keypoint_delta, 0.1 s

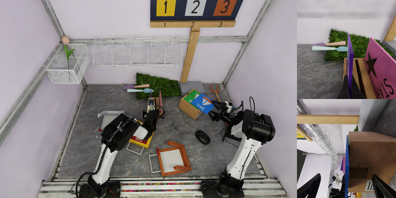R 402 770 567, -66 0 75, 0 100 0, 91. L 14 783 587, 0 17 99, 100 0 0, 3. Camera 877, 0 77 63, 100 0 0

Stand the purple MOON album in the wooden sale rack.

R500500500500505500500496500 L500518495493485502502485501
